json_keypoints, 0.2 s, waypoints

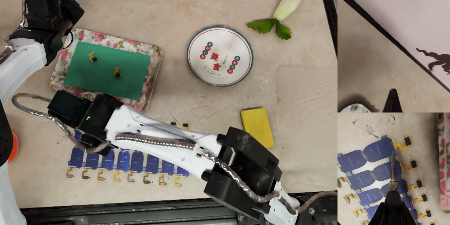R 241 109 68, 11 19 -98, 86 -51 0, 23. L 615 179 90, 82 -12 -56, 29 -76 59, 0. Camera 92 -29 750, 27 -4 -96, -11 -99 2
{"right": {"points": [227.9, 86.5, 184.9, 222.8, 119.6, 67.7, 259.6, 98.0, 67.8]}, "left": {"points": [516.5, 193.6, 156.9, 617.6, 171.1, 95.4, 611.8, 186.2, 83.6]}}

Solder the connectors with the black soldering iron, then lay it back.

{"right": {"points": [223.2, 66.0, 203.2, 229.6, 97.6, 87.2, 246.9, 87.5, 87.1]}, "left": {"points": [516.7, 193.4, 156.9, 617.6, 170.5, 95.3, 611.9, 185.6, 83.5]}}
